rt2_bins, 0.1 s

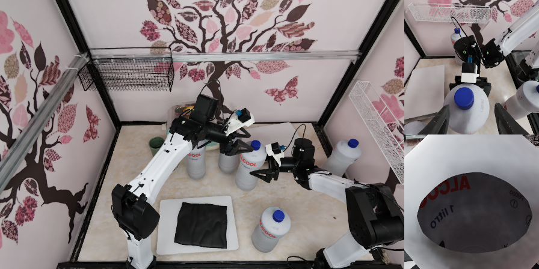R 330 -91 218, 10 99 -9, 99 -11 -2, 77. L 319 -52 364, 0 -91 -41, -100 0 1, 54. Camera -128 87 918, 66 1 -75, -1 -100 -2

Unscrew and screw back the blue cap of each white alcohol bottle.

0 128 128 128 128 128 128 157 128 125 126 128 128 128 108
